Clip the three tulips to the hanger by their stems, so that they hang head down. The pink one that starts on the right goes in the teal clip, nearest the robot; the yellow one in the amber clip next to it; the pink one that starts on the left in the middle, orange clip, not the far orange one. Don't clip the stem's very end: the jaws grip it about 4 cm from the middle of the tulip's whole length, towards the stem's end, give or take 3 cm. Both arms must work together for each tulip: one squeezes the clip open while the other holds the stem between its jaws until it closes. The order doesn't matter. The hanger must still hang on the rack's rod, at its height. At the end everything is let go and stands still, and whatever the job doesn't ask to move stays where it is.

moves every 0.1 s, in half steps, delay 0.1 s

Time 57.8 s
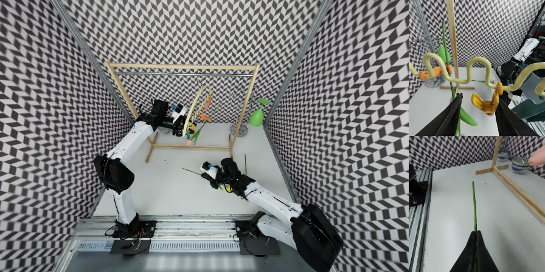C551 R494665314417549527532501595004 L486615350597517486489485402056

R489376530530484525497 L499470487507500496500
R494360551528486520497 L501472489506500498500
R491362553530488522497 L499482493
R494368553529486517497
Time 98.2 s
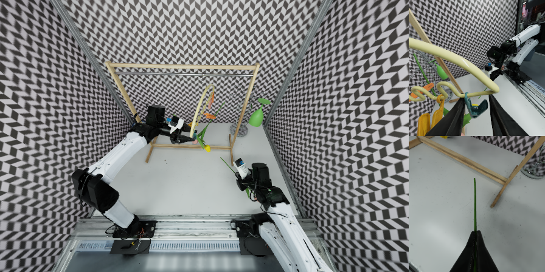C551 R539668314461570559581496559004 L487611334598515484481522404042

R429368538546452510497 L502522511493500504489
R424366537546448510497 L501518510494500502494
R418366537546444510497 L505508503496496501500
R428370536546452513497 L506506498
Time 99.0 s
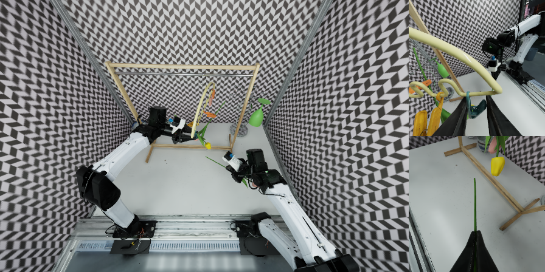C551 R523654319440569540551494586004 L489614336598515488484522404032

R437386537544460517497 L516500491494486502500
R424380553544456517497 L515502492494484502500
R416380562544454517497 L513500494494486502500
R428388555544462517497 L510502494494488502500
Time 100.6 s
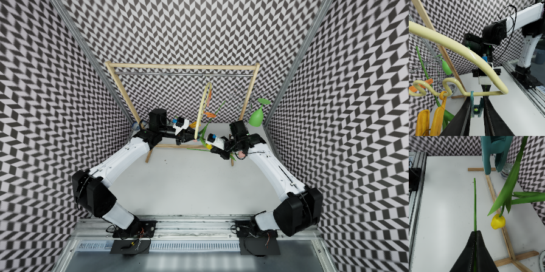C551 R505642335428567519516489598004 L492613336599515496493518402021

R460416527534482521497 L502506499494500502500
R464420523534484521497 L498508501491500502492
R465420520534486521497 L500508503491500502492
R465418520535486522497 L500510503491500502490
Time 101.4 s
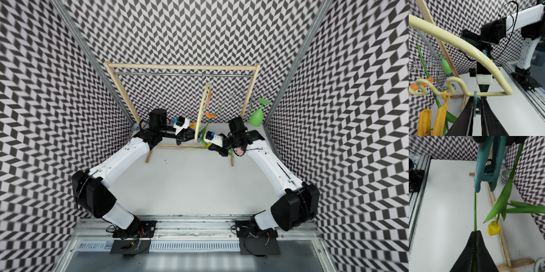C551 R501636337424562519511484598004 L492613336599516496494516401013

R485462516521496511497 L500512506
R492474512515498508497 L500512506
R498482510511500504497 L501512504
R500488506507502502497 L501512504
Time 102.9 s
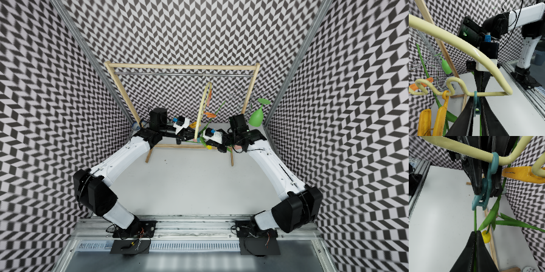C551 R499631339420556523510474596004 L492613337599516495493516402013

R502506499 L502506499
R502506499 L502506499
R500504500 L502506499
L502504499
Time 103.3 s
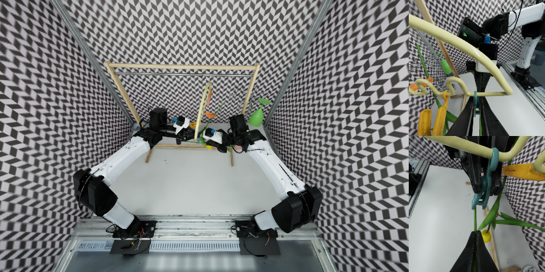C551 R500631339421557523510475596004 L492613337599516495493516402013

L500506500
L502504499
R497496500 L500504500
R493492501 L502504499
R487480501 L502504499
R483466502 L502504499
R487458506 L500504500
R491460508 L500504500
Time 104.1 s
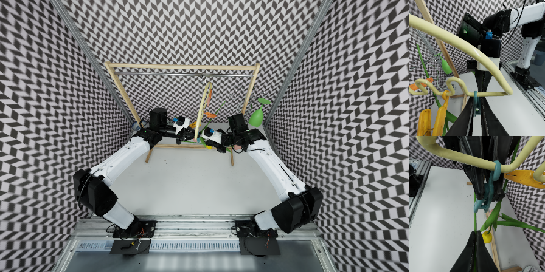C551 R498627338421556523510475596004 L492613337599516495493516402013

R495478510 L500504500
R497488508 L500504500
R495496507 L500504500
R495496507 L500504500
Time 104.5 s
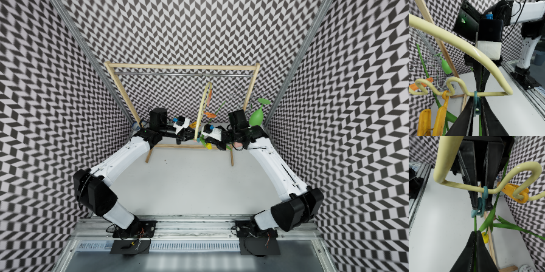C551 R498624338421557523510475596004 L492613337599516495493516402013

R495496507 L500504500
R495496507 L500504500
R494496508 L500504500
R494494508 L500504500
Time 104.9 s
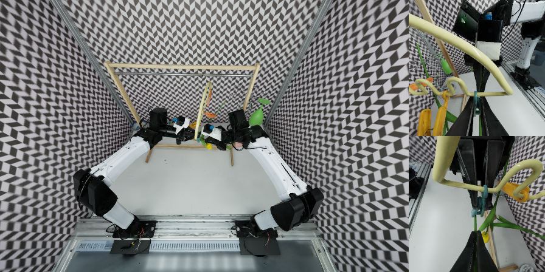C551 R498624338421557523510476596004 L492613337599516495493516402013

R495496507 L500504500
R498498504 L500504500
L500504500
L500504500
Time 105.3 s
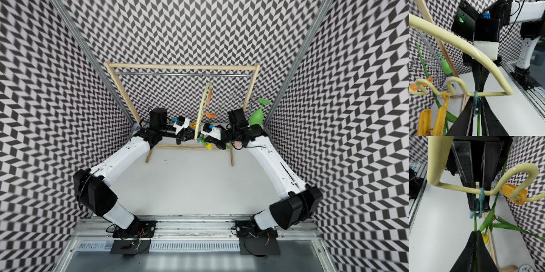C551 R498624339421557523510476596004 L492613337599516495493516402013

L500504500
L500504500
L500504500
L500504497503498500514
L500506497506498500500
L499502496516498500500
L497486500529496496491
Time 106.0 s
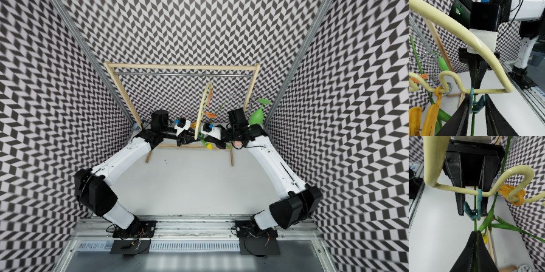C551 R498624339421557523510475596004 L492617336598517494491514401026

L496486498536496495500
L495484494541496496500
L496480495534496497504
L496476498529496496500
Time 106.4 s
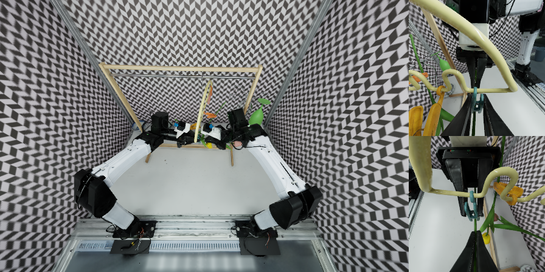C551 R498624338421557522510477597004 L492618335599516495491522403022

R498496504 L497474503521496497500
R498498504 L495474504520494498500
L494476502517494498500
L494476502517494498500
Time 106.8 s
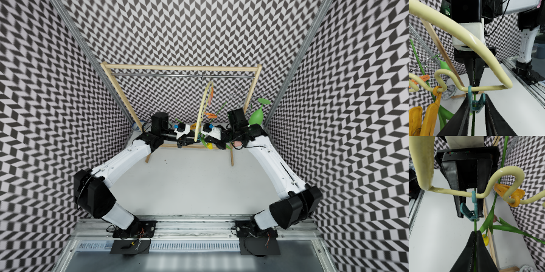C551 R497624339421557522510476596004 L492618335599516495491525404025

L496476501514496498500
L497478500513498497500
L497478500513498497500
L497478500510500496500
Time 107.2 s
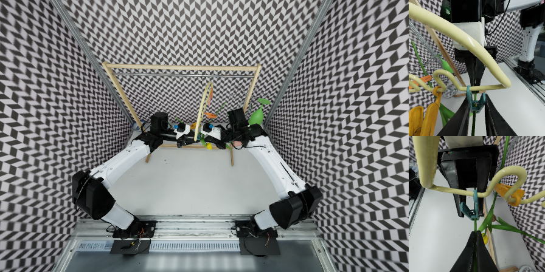C551 R497624339421557523510475596004 L492618335598517498493527404025

L499480498510500496500
L499482498509502495500
L499482498507502496500
L499484498507502496500
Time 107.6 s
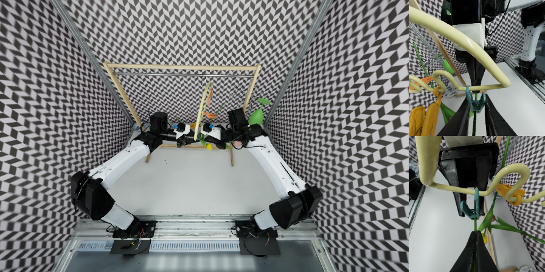C551 R497624339421556522510475596004 L492617335598517499494528404025

L500486497506502498500
L499486498505502496500
L500488497
L500488497
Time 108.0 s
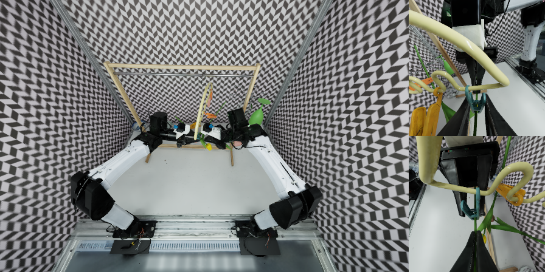C551 R497624339420556522510476596004 L492617336599517499494530405025

L500490497
L500494497
L500494497
L500494497
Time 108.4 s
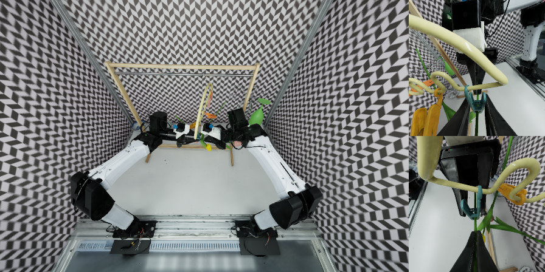C551 R497624339420556522509476597004 L492616335599516499494530405025

L500494497
L499494498
L499494498
L499494498
L500496500
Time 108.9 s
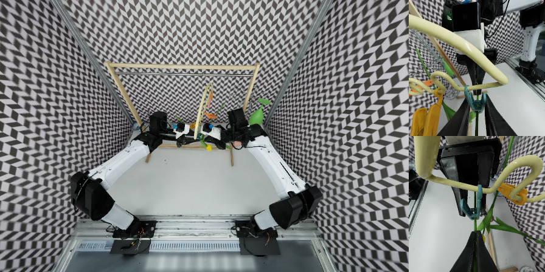C551 R497624338420557522509476597004 L492616335599516498493530405025

L500496500
L500496500
L500496500
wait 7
R500492500
R500486497
R500486497
R500486497
R500486497 L499500498508500501505
R500486497 L499502496516500500505
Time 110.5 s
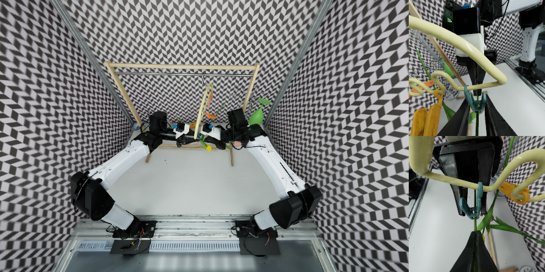C551 R497624338421557522509476597004 L492615335599515498493531405027

R500488497 L498504494511500501511
R502490499 L499508496501498502508
R500494500 L502510499481498503518
R500494500 L503514500466498506514
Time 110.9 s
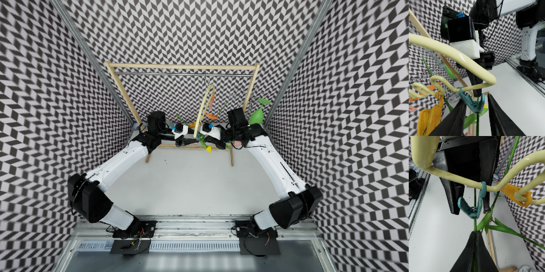C551 R497623338421558523510475596004 L491613333599514496492535407047

R499496498 L497516505466496506510
R497496497 L493518514470494508500
R498496494 L486516520474494507508
R498496494 L483516523475494508507
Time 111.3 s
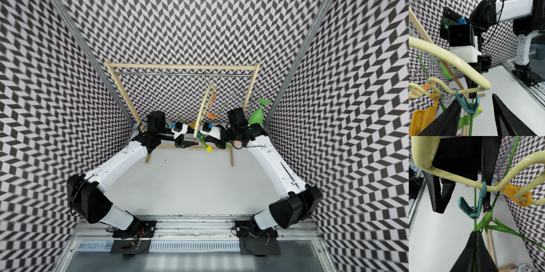C551 R497623339422558523510475596004 L491612331599513493490527404056

R499496496 L480516526477492507500
R499496496 L480522528478492508500
R499496496 L486526526478492508500
R499496496 L487524527478492508500
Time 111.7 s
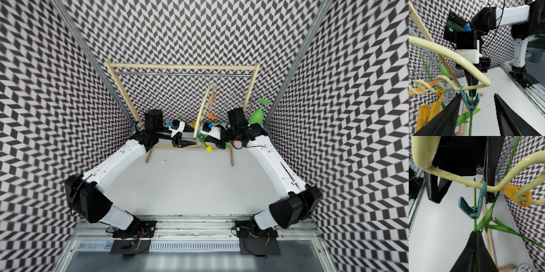C551 R497623339421558523510475596004 L488611332599513492489523403060

R499496496 L485526529478490508500
R499496498 L488528529481490509500
L494530529481490509500
L497530527484492509500
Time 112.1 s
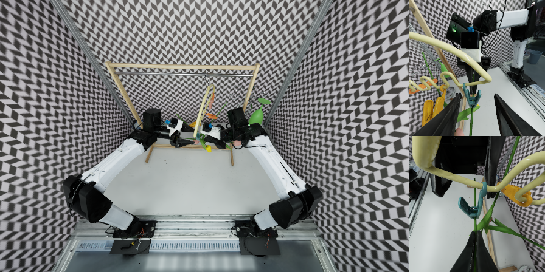C551 R497623338421557522509476597004 L487610332599513492489520403060

L500528527485492508500
L498530528485490508500
L499534530485490508500
L499532530487490509500
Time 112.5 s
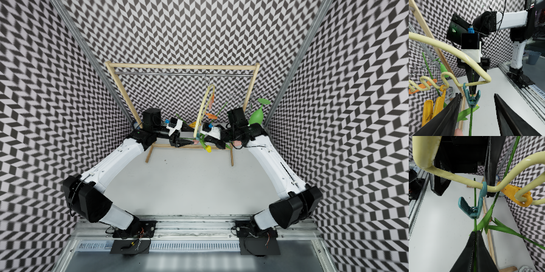C551 R497623338421557522509476597004 L486610332599513492489519402060

L500528524490492506500
L500518516494494505500
L500506506
hold
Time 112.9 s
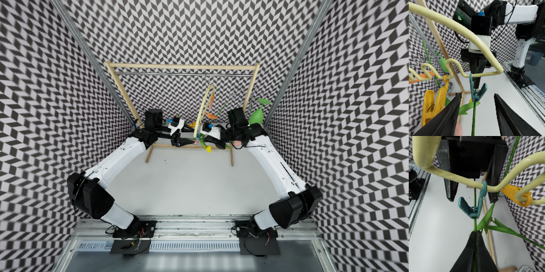C551 R497623338421557522509476597004 L486614335599516495492513401060

hold
hold
hold
R502500499500500500514
R502500499500500500508
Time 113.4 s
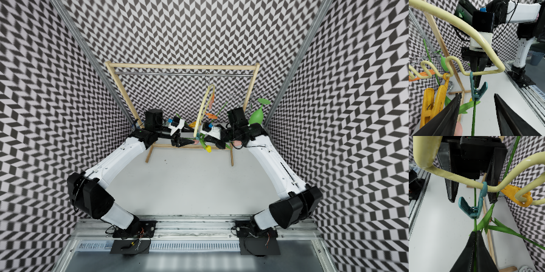C551 R497623338421557522509476597005 L486614336598517495493513401060

R502502499500500500505
R502504496
R500506494
R500506494
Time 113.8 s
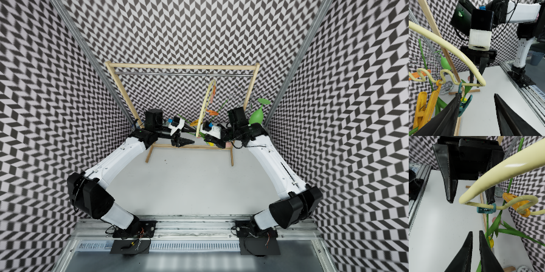C551 R497622339420556523510474596011 L486614336598517495493513401060

R500506494
R500506494499498498511
R500506494499498498511
R500506494499498498507
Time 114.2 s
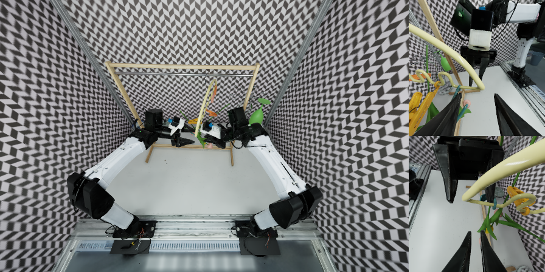C551 R497622339420556523510474596021 L486614336598517495493513401060

R500506494
R502506496
R500504497
R503502497 L497496500
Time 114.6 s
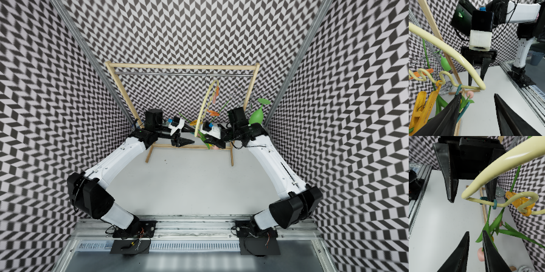C551 R497622338421556522509475596022 L486614336598517495493513401060

R507500496 L497492500502502496500
R517494495500500500506 L492484499499502493500
R527490495500500500506 L486476499499502490500
R539480487500500500511 L484468500498502489500
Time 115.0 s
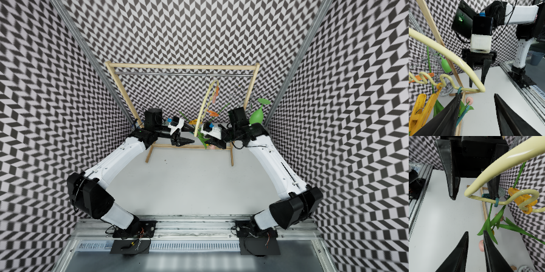C551 R499622338421557522509476597028 L486612336599514494492515401060

R545472482500500500508 L487464498498502489500
R553460467501498502514 L492460494496502490500
R558448454503498500511 L493456492496502490500
R557448447503496500514 L493450492496502490500
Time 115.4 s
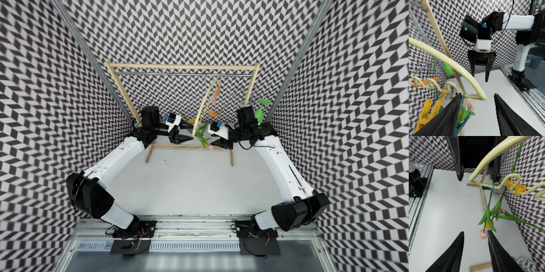C551 R508618335421557523511476597045 L485608337599510494492514401060

R552452447501496502508 L493444492498502489500
R538468456498496501507 L493438492501502489500
R526482466 L493438492501500489500
R513490481 L493438492501500489500
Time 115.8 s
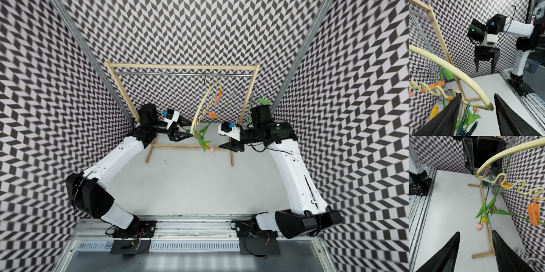C551 R515612328421556524511475596056 L485601337600505492492514401060

R505494490 L492440494499500490500
R502494496 L485440495499498490500
R500494500 L478440496501498492500
R501494502 L463446498499494496500
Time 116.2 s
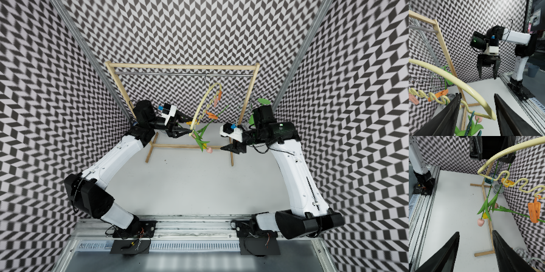C551 R515612327421557522510476597056 L484595337600500492492514401060

R500492503 L455446497499492496500
R500494503 L445440489499488498500
R500498503 L443438481499486498500
R501504504 L447446451499482498500
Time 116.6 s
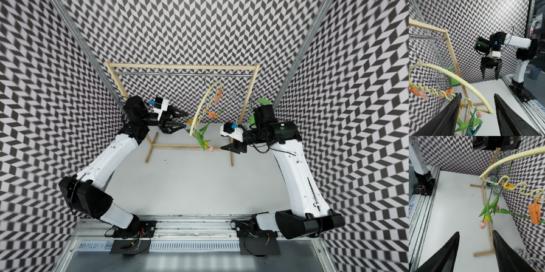C551 R516610326420556522509475596056 L477588338600499497498515401060

R501504504 L454464432497480500500
R501504504 L463484431494482500500
R498504504 L471500448492480499500
R500504503 L478514472490480501500
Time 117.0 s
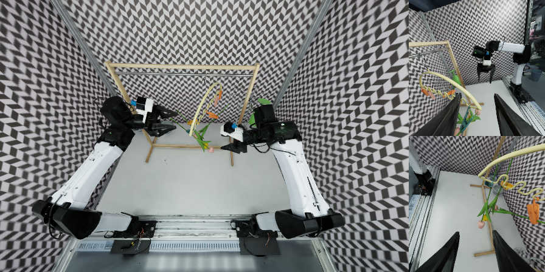C551 R516611327420556522510475596056 L471580325600498503503520402060

R498502501 L481522485487480501500
L482518489489482502500
L484516488490484501500
L485512489493486501500
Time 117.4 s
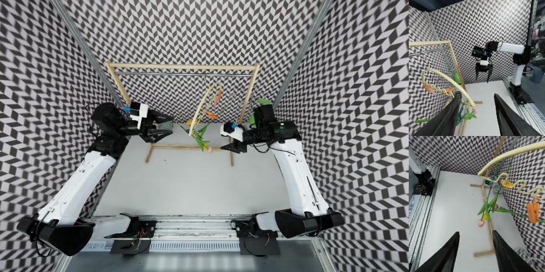C551 R516611327420556522510476597056 L469581322600498508509517402060

L486514491493486501500
L488514492493486501500
L488516492493488501500
L488514492494488500500
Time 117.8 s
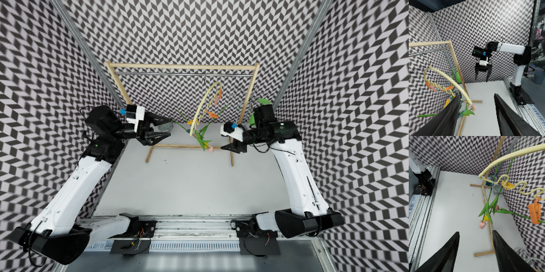C551 R516611327420556522510476597056 L467581319599498511511516402060

L490514498494490500500
L493514504494490500500
L492512507494492500500
L494512508494492500500
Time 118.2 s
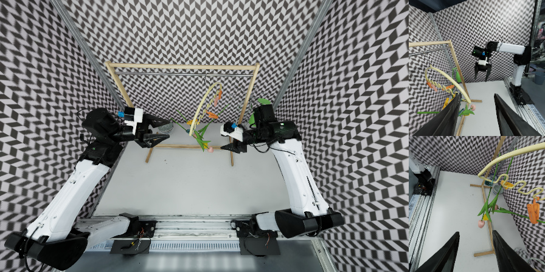C551 R516611327420556522510475596056 L467581318599498513513516402060

L494512505496492501500
L494510505496494501500
L495508504496494501500
L497506503
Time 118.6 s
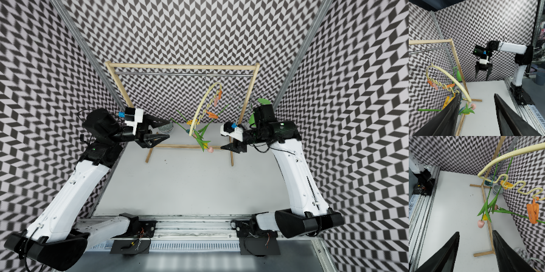C551 R516611327420556522510475596056 L466582319599499515515515402060

L498504501
hold
hold
hold
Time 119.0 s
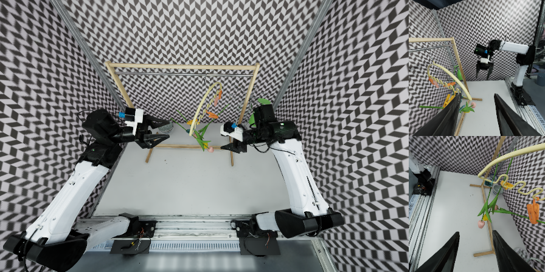C551 R516611327420556522510475596056 L466583319599499516516514402060

hold
hold
hold
hold
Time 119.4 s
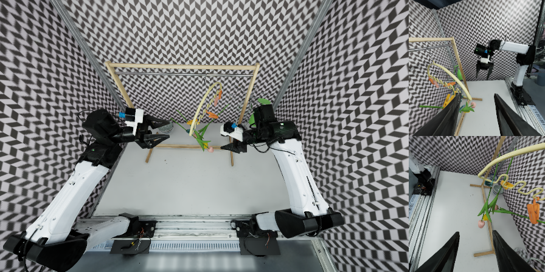C551 R516611327420556522510475596056 L466583319599499516516514402060

hold
hold
hold
hold
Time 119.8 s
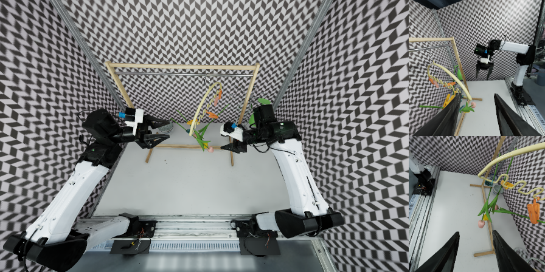C551 R516611327420556522510475596056 L466583319599499516516514402060

hold
hold
hold
hold
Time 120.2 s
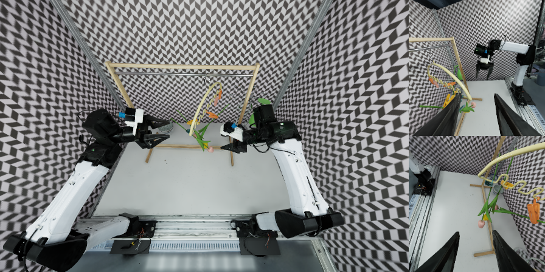C551 R516611327420556522510475596056 L466583319599499516516514402060

done
